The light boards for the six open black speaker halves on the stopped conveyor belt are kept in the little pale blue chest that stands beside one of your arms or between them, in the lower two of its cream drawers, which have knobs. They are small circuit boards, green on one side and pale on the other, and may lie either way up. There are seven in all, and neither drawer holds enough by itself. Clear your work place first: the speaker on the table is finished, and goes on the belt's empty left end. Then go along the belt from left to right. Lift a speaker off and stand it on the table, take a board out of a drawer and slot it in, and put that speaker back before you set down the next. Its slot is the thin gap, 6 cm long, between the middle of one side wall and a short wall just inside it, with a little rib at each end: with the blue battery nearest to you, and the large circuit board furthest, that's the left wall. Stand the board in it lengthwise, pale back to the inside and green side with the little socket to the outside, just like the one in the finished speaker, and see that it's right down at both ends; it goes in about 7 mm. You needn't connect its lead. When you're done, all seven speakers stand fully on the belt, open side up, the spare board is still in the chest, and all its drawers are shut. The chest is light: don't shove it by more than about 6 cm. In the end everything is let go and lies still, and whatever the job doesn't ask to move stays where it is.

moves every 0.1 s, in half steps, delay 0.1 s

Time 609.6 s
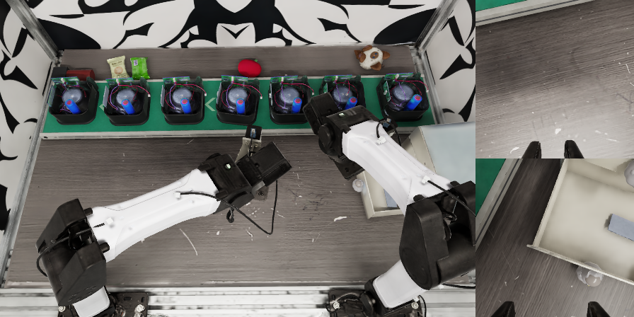C566 R562702336547586521541499409050 L498696324508589546598502480017

R516518456502538481500
R514518457500532482500
R515516460498526480500
R518508463497520482500
R519504464497516482500
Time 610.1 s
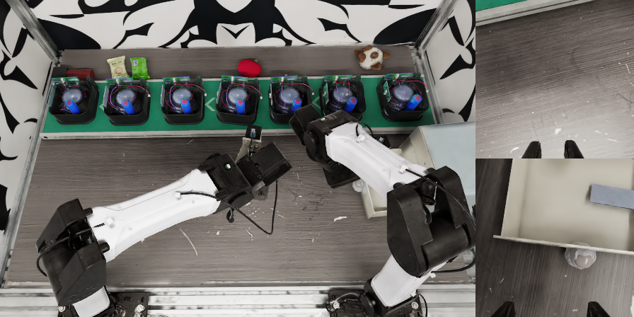C566 R559707332551585513521502402050 L498696324508589546598502480017

R519504464494514482500
R519504464494514482500
R519506464491512482500
R518504466493510484500
R521498468493506484500
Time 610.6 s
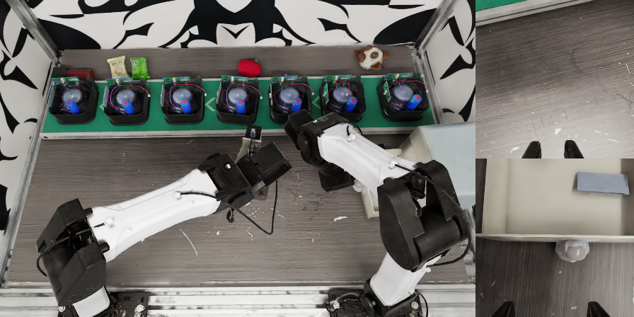C566 R558710330553584509512503401050 L498696324508589546598502480017

R521494471491504485500
R524494471490502484500
R524494471489500485500
R523494472489498485500
R523492472489498485500
